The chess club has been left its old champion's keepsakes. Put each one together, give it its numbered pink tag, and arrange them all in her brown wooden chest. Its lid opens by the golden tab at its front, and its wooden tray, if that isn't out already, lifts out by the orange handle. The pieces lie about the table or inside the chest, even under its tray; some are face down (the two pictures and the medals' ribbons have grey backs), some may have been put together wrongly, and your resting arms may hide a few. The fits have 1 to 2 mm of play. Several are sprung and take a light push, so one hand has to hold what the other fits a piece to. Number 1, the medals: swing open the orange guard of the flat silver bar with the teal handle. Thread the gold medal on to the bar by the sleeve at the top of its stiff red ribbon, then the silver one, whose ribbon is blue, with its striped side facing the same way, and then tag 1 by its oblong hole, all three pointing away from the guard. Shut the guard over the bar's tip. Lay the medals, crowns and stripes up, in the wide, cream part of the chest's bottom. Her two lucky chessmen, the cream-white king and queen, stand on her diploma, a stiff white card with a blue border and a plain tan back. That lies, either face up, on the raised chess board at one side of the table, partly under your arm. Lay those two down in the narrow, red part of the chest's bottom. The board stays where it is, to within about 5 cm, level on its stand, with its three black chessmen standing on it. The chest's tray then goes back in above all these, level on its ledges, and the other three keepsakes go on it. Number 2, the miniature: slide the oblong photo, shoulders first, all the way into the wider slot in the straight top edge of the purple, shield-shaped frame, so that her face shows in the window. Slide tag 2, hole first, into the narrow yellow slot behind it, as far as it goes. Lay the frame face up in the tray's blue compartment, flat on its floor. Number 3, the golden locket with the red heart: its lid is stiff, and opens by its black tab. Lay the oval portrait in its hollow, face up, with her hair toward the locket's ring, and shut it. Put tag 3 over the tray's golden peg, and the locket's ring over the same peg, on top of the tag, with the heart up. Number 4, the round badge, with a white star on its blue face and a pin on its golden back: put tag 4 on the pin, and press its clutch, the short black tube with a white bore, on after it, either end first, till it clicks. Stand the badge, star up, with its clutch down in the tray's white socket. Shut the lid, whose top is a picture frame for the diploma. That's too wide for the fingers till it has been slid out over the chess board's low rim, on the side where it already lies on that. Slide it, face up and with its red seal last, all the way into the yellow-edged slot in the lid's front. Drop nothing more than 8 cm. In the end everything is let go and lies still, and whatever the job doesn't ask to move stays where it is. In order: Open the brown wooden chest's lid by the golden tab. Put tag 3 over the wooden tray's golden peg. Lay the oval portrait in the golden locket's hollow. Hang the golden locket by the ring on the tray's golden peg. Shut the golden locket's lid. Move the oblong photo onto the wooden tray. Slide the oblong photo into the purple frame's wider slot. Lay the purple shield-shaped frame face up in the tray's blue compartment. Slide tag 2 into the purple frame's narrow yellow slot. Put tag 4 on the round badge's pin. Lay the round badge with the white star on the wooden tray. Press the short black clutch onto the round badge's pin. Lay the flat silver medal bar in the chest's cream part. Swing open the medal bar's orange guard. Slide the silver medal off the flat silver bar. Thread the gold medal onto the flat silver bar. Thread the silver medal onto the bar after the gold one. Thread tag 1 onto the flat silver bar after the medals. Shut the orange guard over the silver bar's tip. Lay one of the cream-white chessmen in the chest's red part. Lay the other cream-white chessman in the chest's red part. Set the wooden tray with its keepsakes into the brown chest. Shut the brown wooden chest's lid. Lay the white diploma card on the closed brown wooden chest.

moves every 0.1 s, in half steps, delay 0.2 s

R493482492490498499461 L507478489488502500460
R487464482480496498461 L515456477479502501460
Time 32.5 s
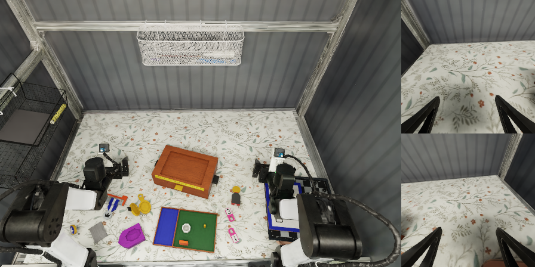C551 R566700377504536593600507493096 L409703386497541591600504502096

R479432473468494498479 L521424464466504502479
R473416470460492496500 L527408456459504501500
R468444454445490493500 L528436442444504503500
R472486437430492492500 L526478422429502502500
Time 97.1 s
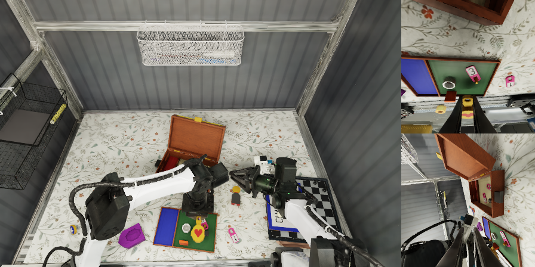C551 R525683353417530548522595478020 L497707322501599483600498493019

L520520498507516500490
L519520496505514501490
L519520496505514501490
L519520496505514501490
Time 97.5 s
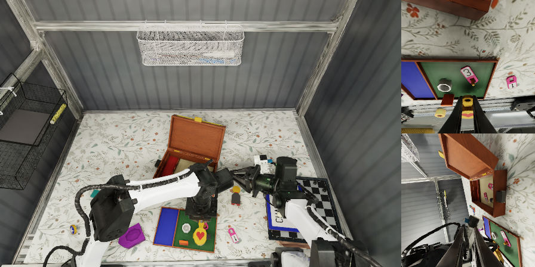C551 R525682353417529548522595479020 L499709321499599486599499489019

L512518497505512501490
L509514499503510501490
L508510502503508501490
L506510503503508501490
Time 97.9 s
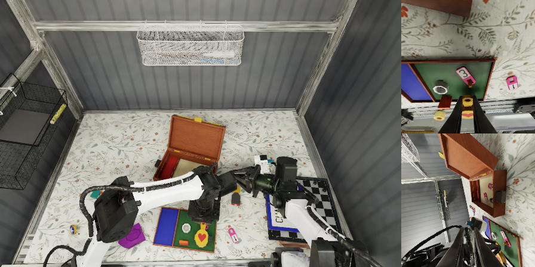C551 R525683353417529548522595479020 L500710320498599487599500486019

L505510501503508501490
L503512501501508502490
L504510500501506502490
L504508500
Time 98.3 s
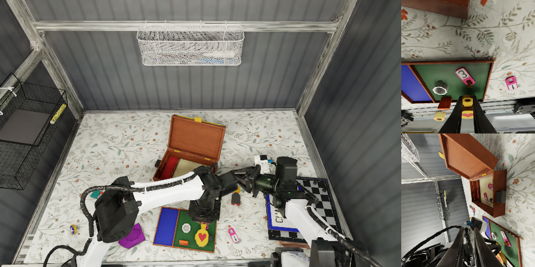C551 R525682353417529548521595479020 L501711320498599488599500484019

hold
hold
hold
hold
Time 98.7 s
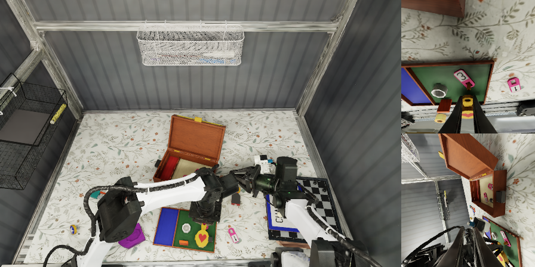C551 R525682353417529548521595479020 L501712320497599488598501482019

L502504499
L503508498498500497490
L504512495
L501518495
L496524493
L492524491
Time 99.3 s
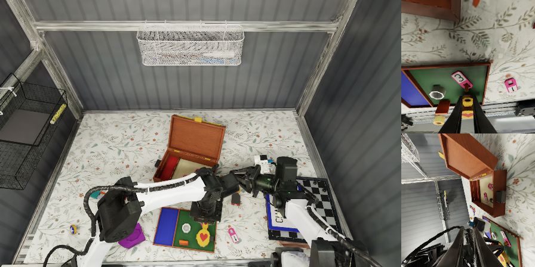C551 R525682353417529548521595479020 L503712321500599489598498482019

L491520489495500503490
L492516491495498503490
L489514490495498503490
L489514490495498503490
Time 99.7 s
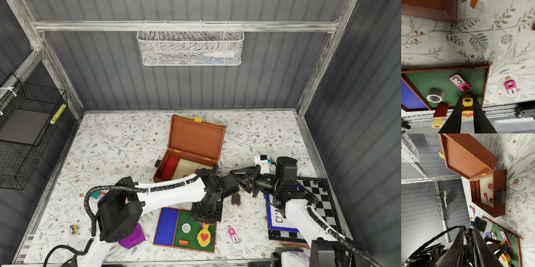C551 R525682353417529548521595479020 L503713321500599490598498482019

L489514490495500503490
L492510491495500503490
L497504495
L498504497
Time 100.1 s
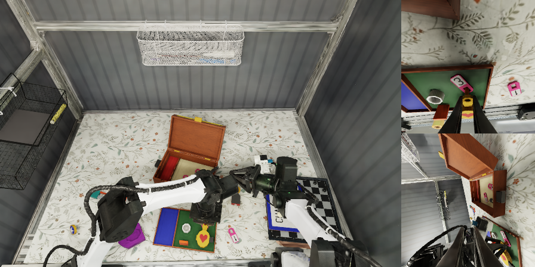C551 R525683353417529548522595479020 L502715320499599489598499482019

L498502497
hold
hold
hold
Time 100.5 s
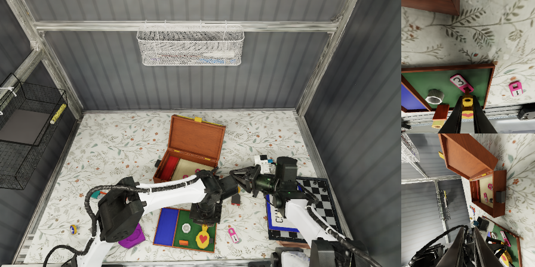C551 R525683353417529548522595479020 L502715320499599488598499482019

hold
L497504499
L497506499
L499510498498498501490
L503510501
L501514502
L500520500
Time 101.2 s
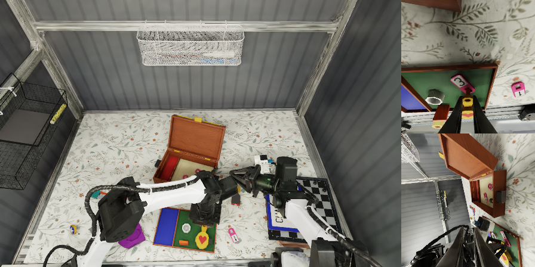C551 R525683353417529548522595479020 L501716319498599487598499482019

L500516500
L500508500
hold
hold
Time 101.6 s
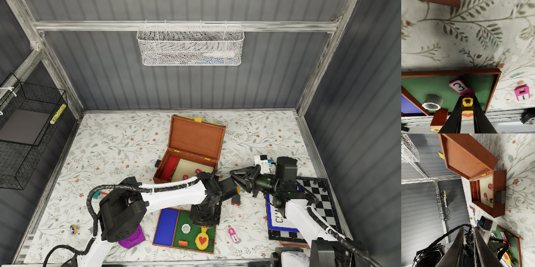C551 R525683353417529548522595479020 L501718319498599487598500482019

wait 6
L501502502500500500514
L501502502500500500508
L503502501500500500506
hold
hold
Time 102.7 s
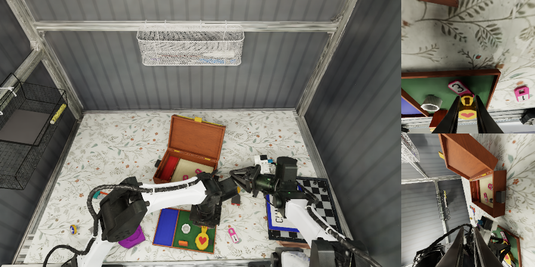C551 R525683353417529548522595479020 L502719319498599486598499482027

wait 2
L498484501
L498472501
L494452501500498500500
L489432502502496499500
L462432499503490498500
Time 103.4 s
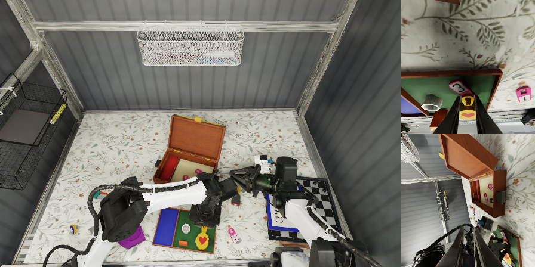C551 R525683353417529548522595479020 L501718319497599486598500482027

L437432496505484497500
L415434494507478496500
L437450500507480496500
L441460502509480495500
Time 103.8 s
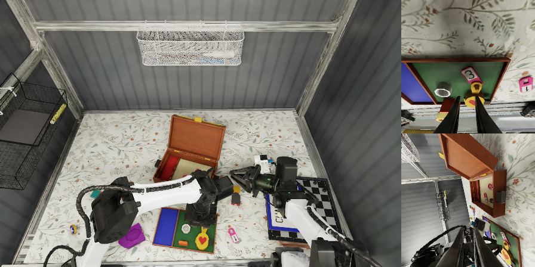C551 R525682353417529548522595479020 L493711317496599485599502488027

L437470503510480497500
L417470501508476498500
L441466510510482497500
L443468510511482496500
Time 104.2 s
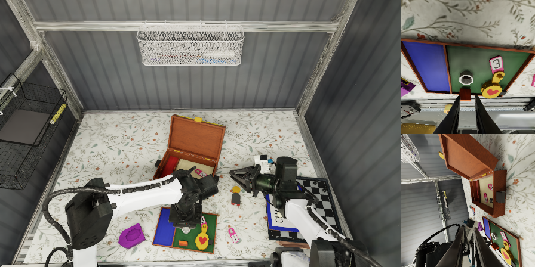C551 R525682353417529548522595479020 L481708315497599485600503498027

L436474505512480497500
L413478498509476499500
L436476505511482498500
L437478507512482497500
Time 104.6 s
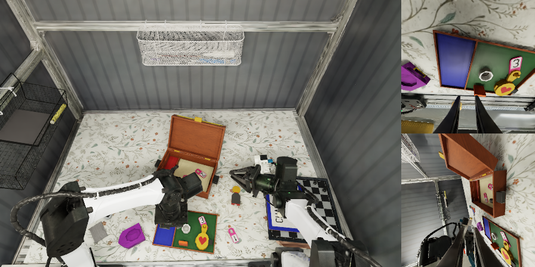C551 R525682353417529548522595479020 L470705314498599487600503508027

L429486502511482498500
L408490498510476501500
L435486504509482499500
L435490504510484501500
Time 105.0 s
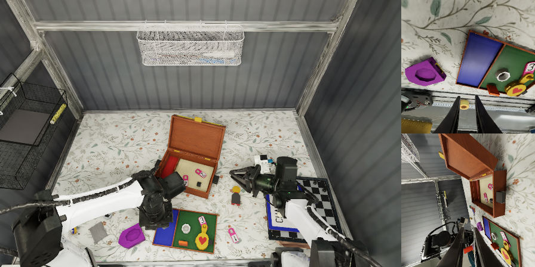C551 R525682353417529548522595479020 L459704314500599489598502519027

L427496499508482502500
L407502497508478505500
L430496500508484502500
L432498499508486502500
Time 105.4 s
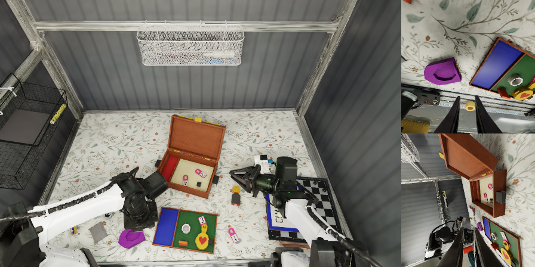C551 R525682353417529548522595479020 L448704314502600492595501530027

L424504496506486503500
L407508492508484505500
L430504495508490505500
L430506492506494506500
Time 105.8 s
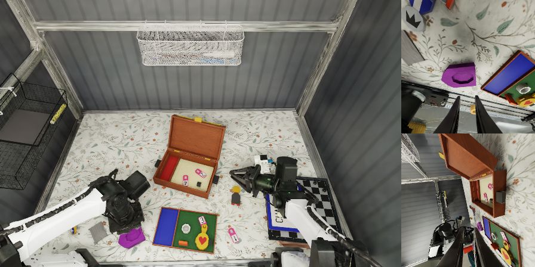C551 R525682353417529548522595479020 L437704313503600494591500542027

L424512494506492506500
L412516492506488506500
L430510492506494506500
L441508495505500504500
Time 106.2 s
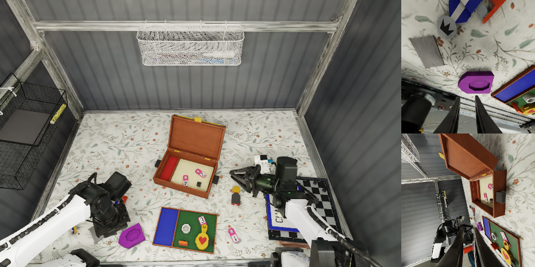C551 R525682353417529548522595479020 L425706312503600497585499552027

L449508496503502505500
L450510495503500505500
L457508495505502504500
L465506495505504504500
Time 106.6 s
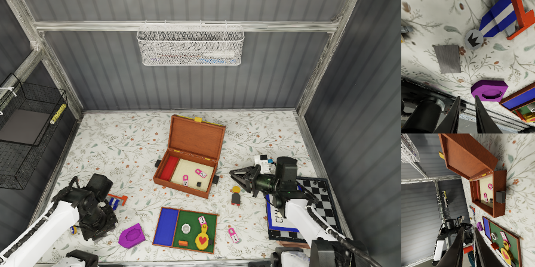C551 R525682353417529548522595479020 L417708312502600498582499557027

L470504497505504504500
L474504499503504505500
L474504499503504505500
L474504499505504504500
